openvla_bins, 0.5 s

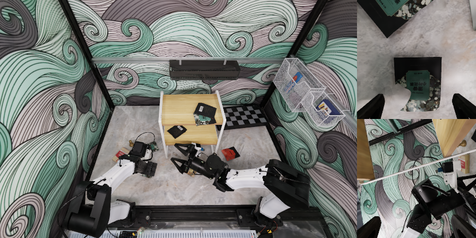R -15 155 737, -87 -41 26, -19 79 58, 93. L -178 272 888, 9 38 92, 98 15 -16, 92. Camera 890, 0 -64 -76

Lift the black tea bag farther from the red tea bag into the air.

128 128 128 128 128 128 255 128 122 120 128 128 128 255
